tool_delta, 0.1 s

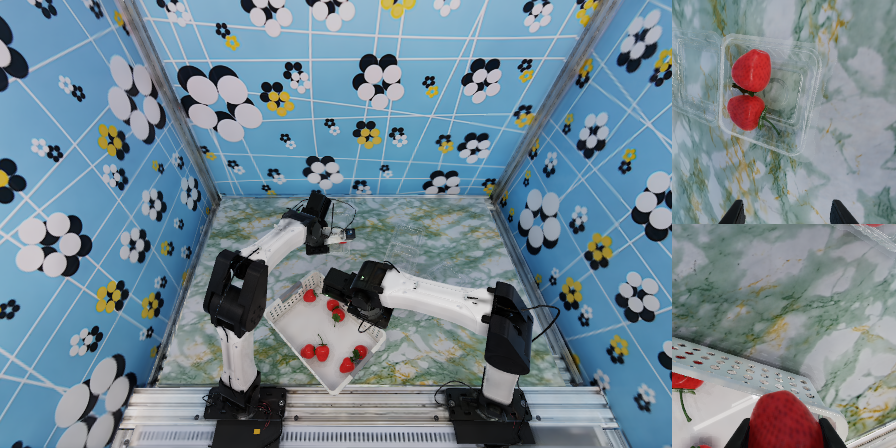R 94 754 307, 17 96 20, 89 -6 -45, 36. L -50 770 551, 16 90 41, 8 40 -91, 48. Camera 885, -1 77 63, 100 1 0

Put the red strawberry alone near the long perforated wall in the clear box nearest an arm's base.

R529523498507492495496 L495532470494493519499
